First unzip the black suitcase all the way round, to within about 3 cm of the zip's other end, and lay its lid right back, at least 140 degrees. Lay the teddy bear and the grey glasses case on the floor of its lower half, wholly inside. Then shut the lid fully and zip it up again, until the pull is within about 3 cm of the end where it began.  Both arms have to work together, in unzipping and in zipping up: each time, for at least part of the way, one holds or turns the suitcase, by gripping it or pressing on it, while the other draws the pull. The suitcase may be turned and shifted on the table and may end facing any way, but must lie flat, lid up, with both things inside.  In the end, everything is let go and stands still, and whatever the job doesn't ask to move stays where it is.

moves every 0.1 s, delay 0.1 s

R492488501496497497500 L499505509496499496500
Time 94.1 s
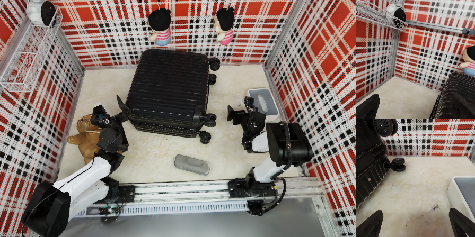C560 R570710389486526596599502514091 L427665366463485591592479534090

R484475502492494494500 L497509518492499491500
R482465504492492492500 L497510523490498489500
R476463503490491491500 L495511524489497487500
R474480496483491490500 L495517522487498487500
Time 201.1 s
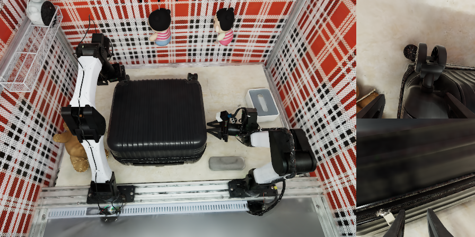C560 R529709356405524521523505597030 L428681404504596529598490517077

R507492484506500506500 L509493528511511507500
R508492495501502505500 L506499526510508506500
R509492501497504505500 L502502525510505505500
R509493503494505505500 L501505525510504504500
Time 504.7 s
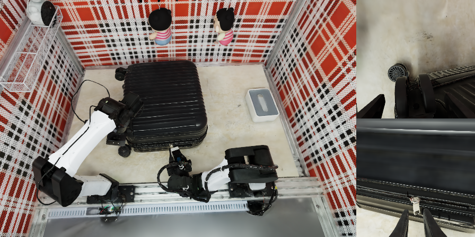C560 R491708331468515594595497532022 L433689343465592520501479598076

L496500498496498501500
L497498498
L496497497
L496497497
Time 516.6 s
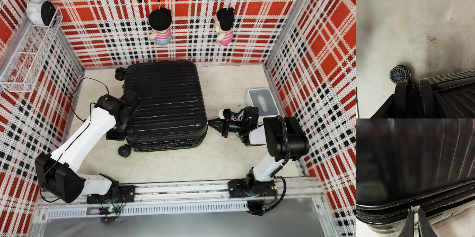C560 R531708364404515525525499597008 L431690343465592515498483599046

R499498504497503501493
R499498504497503501493
R499498504497503501493
R499498503497503501493
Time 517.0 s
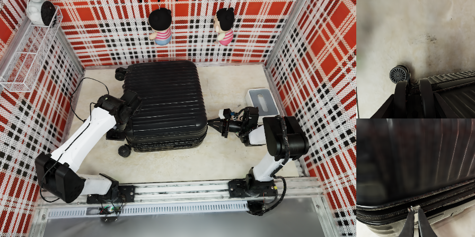C560 R531708364404515525525499597008 L431690343465592515498483599046

R499498503497502501493
R499498502497501501493
R499498501
hold
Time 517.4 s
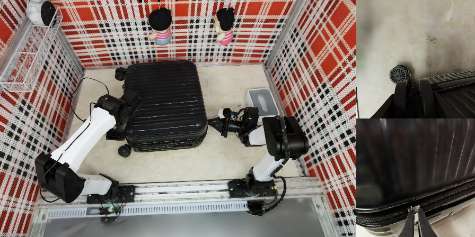C560 R530708365405515527527500596008 L431690343465592515498483599046

hold
hold
hold
R502498510500504500493
R504497521501509499493
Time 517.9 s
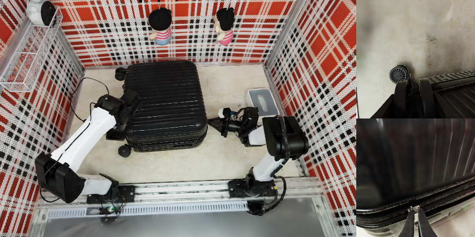C560 R530708365405515528528500596008 L431690343465592515498483599046

R503500526501508499493
R502502528500504498493
R501502527500498498493
R501503523499493498493
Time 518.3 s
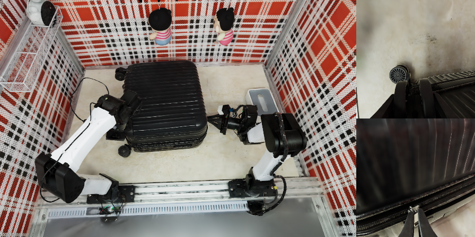C560 R530708370406515530530502595008 L431690343465592515498483599046

R501503520500491499493
R501503517500491499493
R501502514500494500493
R501502512501496500493
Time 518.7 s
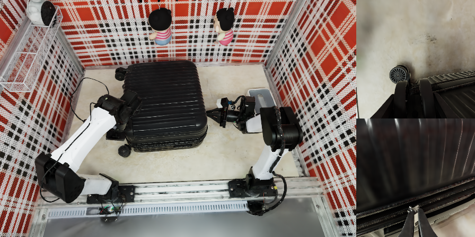C560 R529708377404516522523502597008 L431690343465592515498483599046

R501502511
R501502511
R500501511
R500501511501499500493
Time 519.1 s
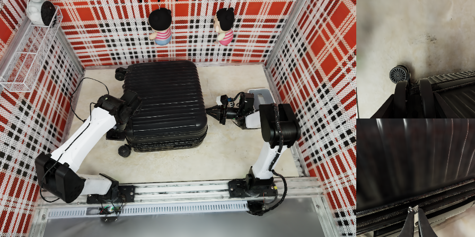C560 R529708380403515520520503598008 L431690343465592515498483598046

R500500511
R500501509
R500501506
R501501504
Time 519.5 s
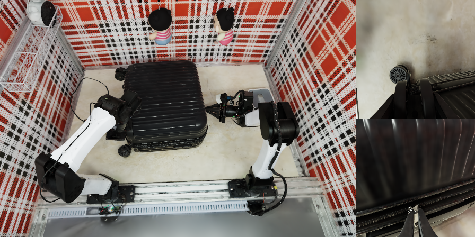C560 R529708382403514519520502598008 L431690343465592515498483598046

R501501504
R501501504
R501501503
R501501503
R501501502
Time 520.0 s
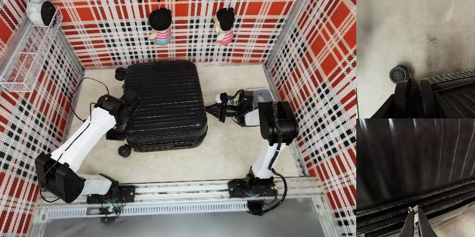C560 R529708382403514519519503598008 L431690343465592515498483598046

hold
hold
hold
R501501500501500500514
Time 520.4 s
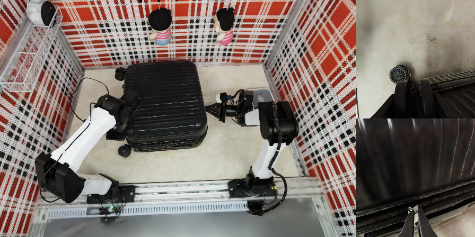C560 R529708383403515519519503598008 L431690343465592515498483598046

R501500499501500500506
R504501498501502500513
R506503493502503500506
R515501489503506499510
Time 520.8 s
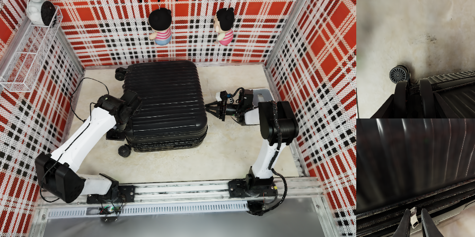C560 R529708384403515520521504598020 L431690343465592515498483598046

R522499483502509498505
R533491481502512495500
R538484482503513493500
R531488483502510493500
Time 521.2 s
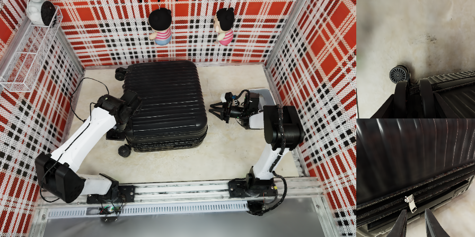C560 R536706383407518532533505594026 L431690343465592515498483598046

R530497475499509491500
R529506468495509491500
R525509466495507491500
R524509461495507491500
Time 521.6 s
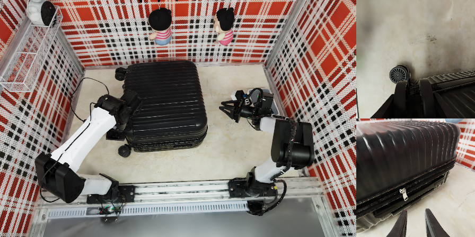C560 R548699381414524545547501588026 L431690343465592515498483598045

R520512457493506491500
R518514455493506492500
R510514464495503494500
R504517466494501495500
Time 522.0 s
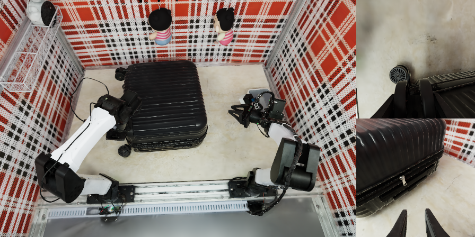C560 R557696374422533554557500582026 L431690343465592515498483598045

R501518467494500496500
R502516467496500496500
R501513470497499496500
R499513473498499497500
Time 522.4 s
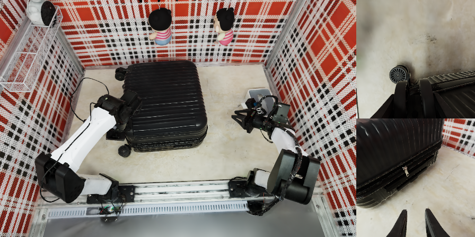C560 R560698368426539556561502579026 L431690343465592515498483598045

R498513476498498498500
R498512477499498498500
R498511478499498498500
R497511479499498498500
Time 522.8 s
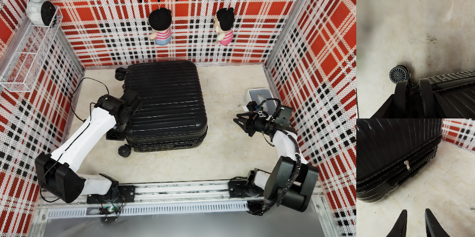C560 R562698364429542556563502578026 L431690343465592515498483598045

R496511480500497498500
R495511483500497499500
R495511486500496500500
R494511487501496500500
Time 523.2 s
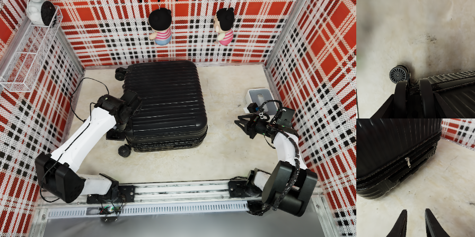C560 R562698361431544557564502577026 L431690343465592515498483598045

R494510489501496500500
R494509489501496500500
R494509489502496500500
R495507491502496500500
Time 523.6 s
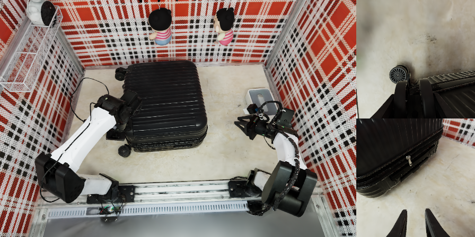C560 R562700360430545556564503577026 L431690343465592515498483598045

R496502494502497500500
R497498498503497501500
R497497499502498501500
R498498499
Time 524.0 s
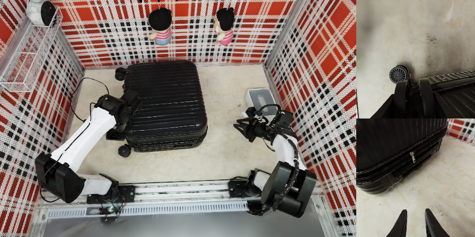C560 R561701359429545555562501579026 L431690343465592515498483598045

hold
hold
hold
hold
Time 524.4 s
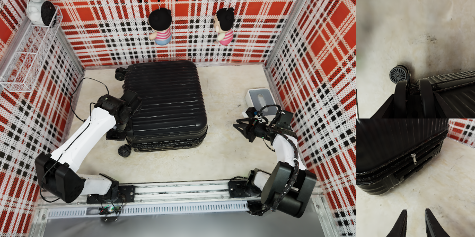C560 R561701358429544555561501579026 L431690343465592515498483598045

L495500493495506503490
L491499487490510505490
L487498481486514508490
L483497475482519511490
L475496480477524512490
L468496486472529513490
L463494491467533512490
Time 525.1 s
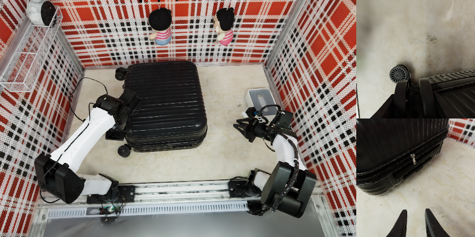C560 R561701358428544555561501579026 L430690343466593514500485599045

L462492495466534512490
L464493502472535511490
L466495507479536509490
L469494513485536507490
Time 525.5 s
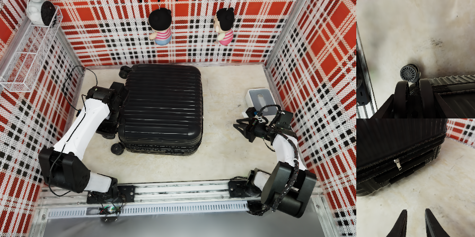C560 R561701358428544555561501579027 L422690345467594502515503599045

L471497519488536506490
L474498524490536505490
L478498530492536504490
L483497536494536503490
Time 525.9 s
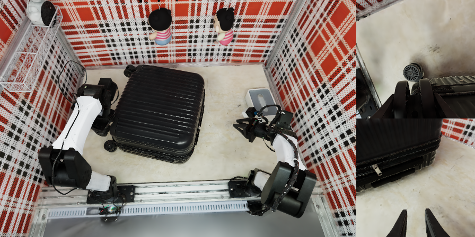C560 R561701358428544555561501579027 L415690349467594502531509595045

L486498541496536502490
L490500546499536500490
L494499550500536498490
L498501555502536497490
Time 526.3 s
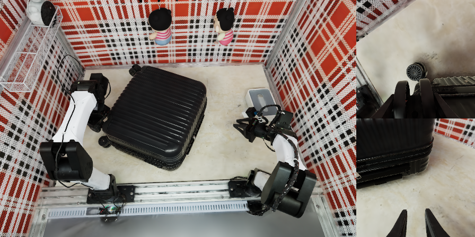C560 R561701358428544555561501579027 L408690355466594502546515587045

L502501560504536495490
L506501563506535495490
L509501573506540492490
L510501581506544492490
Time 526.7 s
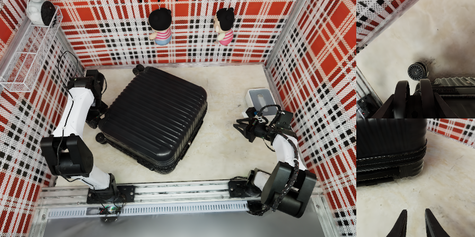C560 R561701358428544555561501579027 L404690360466594502555518582045

L517501580509544490490
L521496578507545489490
L522495573507544490490
L532492571510545488490
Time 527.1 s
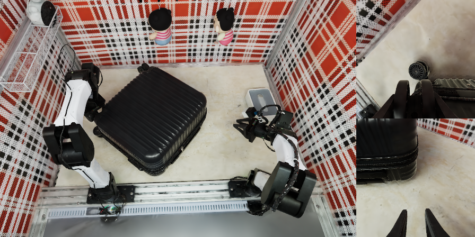C560 R561701358428544555561501579027 L401691367466594504559518579043

L530493566507544489490
L534495562508543489490
L536497554507541489490
L541499562506545488490
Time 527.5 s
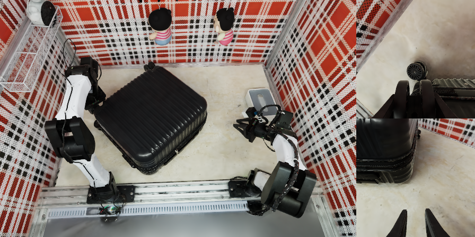C560 R561701358428544555561501579027 L401691377469594510569515570043

L543499569505549488490
L547501565506548488490
L552498556505546488490
L556499553504546488490
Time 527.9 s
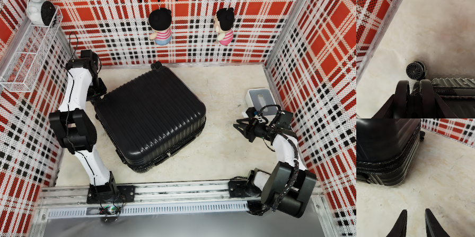C560 R561701358428544555561501579027 L401691389473595516581513557044

L561501552504546488490
L566503550503547487490
L562505538503542488490
L567506536504543487490
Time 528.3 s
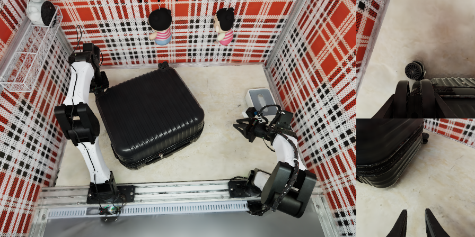C560 R561701358428544555561501579027 L404691400478595521589511544044

L572508535505544487490
L572508535506544487490
L569508530505541488490
L570506525504541488490
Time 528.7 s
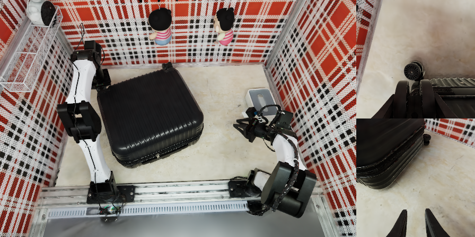C560 R561701358428544555561501579027 L405691404480595524592510539044

L575506532507544488490
L574505531507544488490
L573504530507543488490
L569506526505541489490
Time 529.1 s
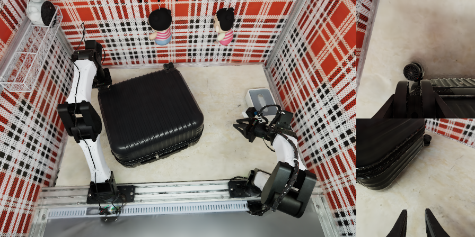C560 R561701358429544555561501579027 L407691406482595526593508536044

L575508532508544489490
L573508530507543490490
L572509529507542490490
L570511527506540490490
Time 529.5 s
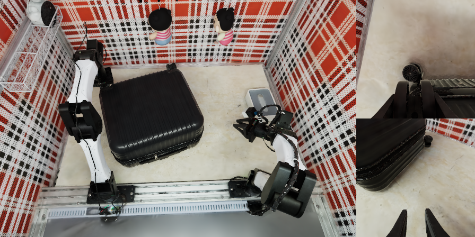C560 R561701358429544555561501579027 L409691408483594529595507532044

L568512525505539490490
L576511530506543490490
L575510529506542490490
L574509527506542490490
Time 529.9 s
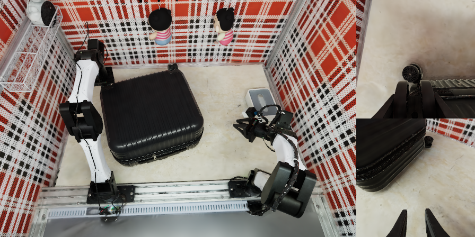C560 R561701358429544555561501579027 L410691410484594531596506529044

L571509524505540490490
L570510523504539490490
L569510521504538490490
L569509521504538490490
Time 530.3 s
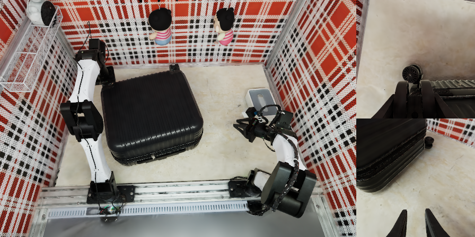C560 R561701358429544555561501579027 L411691411485593533596506526044

L577508527506543490490
L576507526506543490490
L576507526505542490490
L573507522505540490490
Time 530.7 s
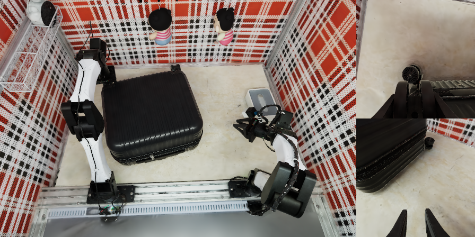C560 R561701358429544555561501579027 L412691412486593534597506523044

L570507519504539490490
L578505522505542490490
L577504522505542490490
L576503521505542490490
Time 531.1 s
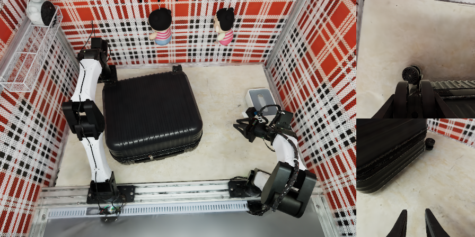C560 R561701358429544555561501579027 L414691414487593535598506520044

L573504518505540490490
L571503516505539491490
L571502515505539491490
L571502515505539491490
L571502515505539491490
L571502515505539491490
L571502515505539491490
L571502515505539491490
L571501515505539491490
L580501521507544491490
L580500521507544490490
L580500520507543491490
